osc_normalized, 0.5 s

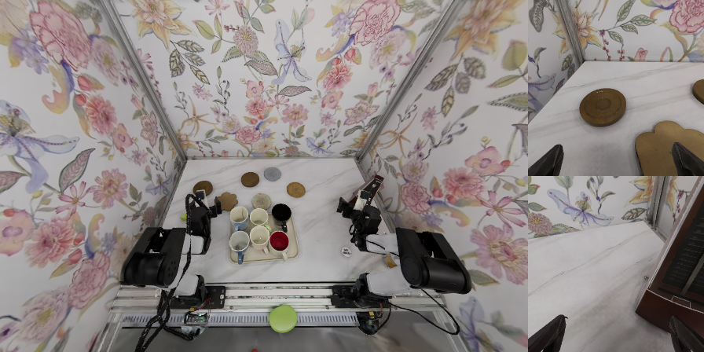R 369 -364 84, 93 -16 -33, -20 -98 -8, 95. L 372 338 93, 94 22 -25, 21 -98 -6, 95. Camera -62 60 793, 64 0 -77, 0 -100 0

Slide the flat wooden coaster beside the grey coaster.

[0.156, 0.230, -0.036, 0.005, 0.197, 0.163, -0.64, 0.164, -0.146, -0.049, -0.055, 0.185, -0.100, -0.63]
